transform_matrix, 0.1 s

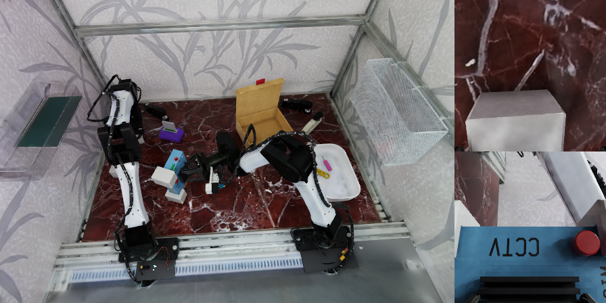R 226 169 122, -39 92 -5, -6 3 100, 64. L 511 413 62, 10 20 -97, 97 20 14, 88. Camera -199 32 872, 57 -2 -82, -6 -100 -2
right matrix: -0.920 -0.060 -0.386 0.226 -0.389 0.034 0.921 0.169 -0.042 0.998 -0.055 0.122; gripper: 0.064
left matrix: -0.225 0.969 0.097 0.511 0.958 0.202 0.203 0.413 0.178 0.139 -0.974 0.062; gripper: 0.088

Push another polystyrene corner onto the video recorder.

right matrix: -0.921 -0.060 -0.385 0.227 -0.388 0.034 0.921 0.169 -0.042 0.998 -0.055 0.122; gripper: 0.022
left matrix: -0.201 0.978 0.047 0.507 0.964 0.189 0.186 0.414 0.174 0.083 -0.981 0.038
